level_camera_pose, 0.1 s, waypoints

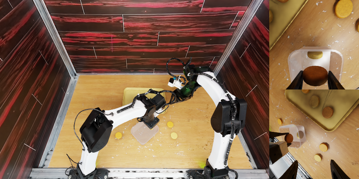R 222 717 476, -49 87 -11, 74 48 47, 57. L 77 791 379, 14 98 12, 67 0 -75, 41. Camera 885, -1 78 62, 100 1 0
R555679369451587489574548547057 L519698345514598512567500425041

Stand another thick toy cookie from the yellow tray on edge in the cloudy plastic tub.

R555679369451586488574548546058 L519708345515598513567500425034
